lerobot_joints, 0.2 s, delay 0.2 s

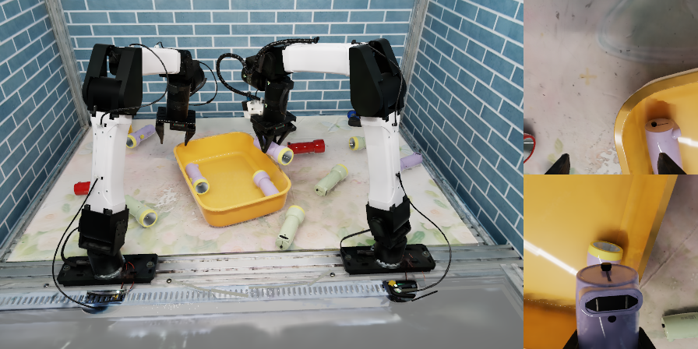R joints 40 107 95 -71 0 4, 286 -62 143, 8 8 -99, 59 -81 -2, 36. L joints -20 116 99 -70 -14 -25, 388 203 109, 13 20 -97, 10 -98 -19, 62. Camera -596 13 664, 82 -5 -57, -6 -100 1
{"right_j1.pos": 40.1, "right_j2.pos": 106.5, "right_j3.pos": 94.8, "right_j4.pos": -71.2, "right_j5.pos": -0.1, "right_j6.pos": 4.2, "right_grip.pos": 38, "left_j1.pos": -20.0, "left_j2.pos": 115.8, "left_j3.pos": 99.0, "left_j4.pos": -69.8, "left_j5.pos": -13.7, "left_j6.pos": -24.8, "left_grip.pos": 66}

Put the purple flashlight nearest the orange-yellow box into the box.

{"right_j1.pos": 56.8, "right_j2.pos": 105.6, "right_j3.pos": 94.6, "right_j4.pos": -73.5, "right_j5.pos": 4.7, "right_j6.pos": 36.6, "right_grip.pos": 0, "left_j1.pos": -2.3, "left_j2.pos": 118.6, "left_j3.pos": 101.8, "left_j4.pos": -50.4, "left_j5.pos": -3.5, "left_j6.pos": 21.1, "left_grip.pos": 66}
